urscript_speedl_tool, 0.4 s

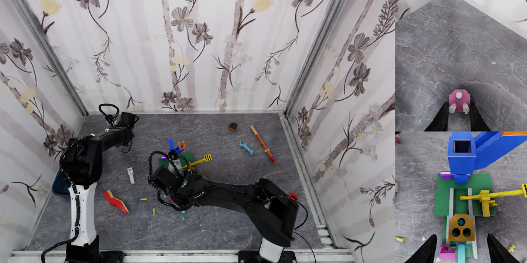R -85 775 406, -14 71 69, 98 -1 21, 60. L -403 864 679, -49 70 52, 72 -1 69, 23. Camera 903, 0 77 64, 100 0 0

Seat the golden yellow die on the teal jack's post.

speedl(in_tool([-0.015, 0.001, 0.043, 0.00, 0.00, 0.00]), a=5) # right
rq_move(84) # right
speedl(in_tool([0.000, 0.001, 0.001, 0.00, 0.00, 0.00]), a=5) # left
rq_move(255) # left
